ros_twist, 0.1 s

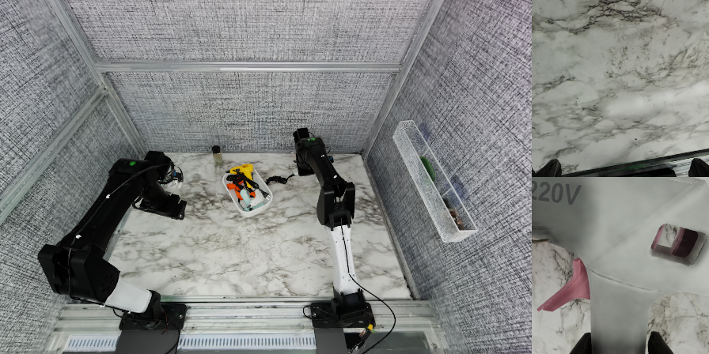R 551 -236 103, 35 -14 -93, -93 -11 -34, 34. L 273 263 206, 9 -1 -100, -26 -97 -1, 86. Camera -126 -52 881, 63 -1 -77, -1 -100 0

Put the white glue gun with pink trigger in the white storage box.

right_twist: {linear: {x: -0.010, y: 0.016, z: 0.017}, angular: {x: 0.02, y: -0.02, z: 0.13}}
right_gripper: {position: 0.000}
left_twist: {linear: {x: 0.000, y: 0.000, z: 0.000}, angular: {x: 0.00, y: 0.00, z: 0.00}}
left_gripper: {position: 0.087}
